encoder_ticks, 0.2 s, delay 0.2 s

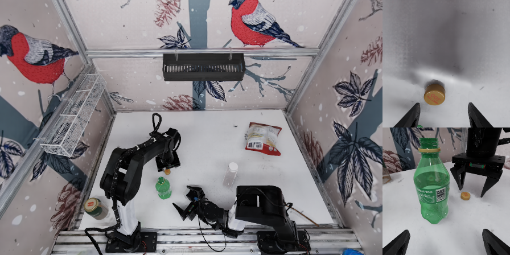R joints 79 120 30 80 27 3, 164 103 64, 62 77 -17, 78 -63 1, 94. L joints -22 107 72 -52 1 -40, 316 174 39, 3 -1 -100, 30 -95 2, 61. Camera -129 63 888, 64 0 -77, -1 -100 0
2942,3414,2386,2954,2354,2086,94,1800,3266,2868,1455,2062,1594,61

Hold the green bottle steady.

2954,3465,2406,3060,2344,2050,95,1810,3278,2888,1413,2061,1599,61
